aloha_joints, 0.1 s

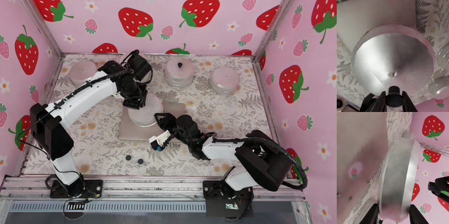R joints 48 82 24 39 2 -105, 269 -21 123, 66 68 -33, 3 41 91, 42. L joints -40 105 101 -71 2 -113, 304 50 183, 18 -20 -96, 94 -27 23, 23. Camera -144 -49 891, 50 -1 -87, 0 -100 2
[-0.699, 1.827, 1.754, -1.236, 0.029, -1.974, 0.25, 0.841, 1.426, 0.411, 0.678, 0.030, -1.828, 0.46]

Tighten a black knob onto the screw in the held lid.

[-0.696, 1.836, 1.742, -1.227, 0.037, -1.972, 0.17, 0.843, 1.426, 0.411, 0.678, 0.033, -1.828, 0.29]
